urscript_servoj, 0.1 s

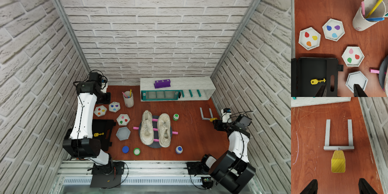R joints -42 61 39 -29 -25 -28, 259 -444 131, 69 -7 -72, -10 -99 0, 54. L joints 4 89 105 -82 1 2, 332 318 280, 40 0 -92, 1 -100 0, 38. Camera -117 65 879, 63 0 -78, 0 -100 0
servoj([-0.7406, 1.0706, 0.6869, -0.5128, -0.4420, -0.4903]) # right
rq_move(96) # right
servoj([0.0671, 1.5553, 1.8305, -1.4284, 0.0198, 0.0398]) # left
rq_move(145) # left

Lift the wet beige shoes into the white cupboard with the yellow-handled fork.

servoj([-0.6941, 1.1487, 0.6567, -0.3887, -0.4112, -0.4481]) # right
rq_move(95) # right
